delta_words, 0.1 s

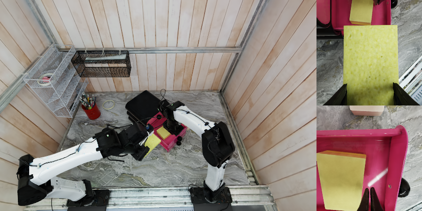R 80 767 431, 8 99 8, 70 1 -71, 5. L -82 672 298, 33 88 35, 72 0 -69, 63. Camera 880, -1 77 64, 100 1 0

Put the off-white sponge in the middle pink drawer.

R right 6 up 3 near 8 tipnear 1 ccw 1 close 1 L right 0 tipaway 0 close 4
